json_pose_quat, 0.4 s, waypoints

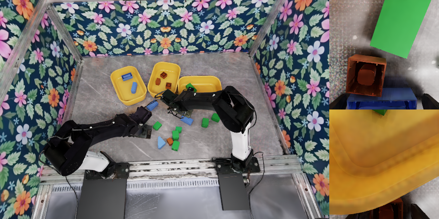R 316 -86 20, 43 -25 -87, -50 -87 0, 56. L 193 161 17, 27 -5 -96, -18 -98 0, 87. Camera -156 36 896, 48 -1 -88, -4 -100 -1
{"right": {"position": [0.316, -0.086, 0.020], "rotation": [0.066, 0.934, -0.249, 0.248], "gripper": 0.056}, "left": {"position": [0.193, 0.161, 0.017], "rotation": [0.015, 0.986, -0.091, 0.137], "gripper": 0.087}}

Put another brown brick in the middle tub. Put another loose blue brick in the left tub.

{"right": {"position": [0.317, -0.086, 0.020], "rotation": [0.066, 0.934, -0.250, 0.248], "gripper": 0.052}, "left": {"position": [0.192, 0.163, 0.017], "rotation": [0.013, 0.987, -0.088, 0.133], "gripper": 0.084}}
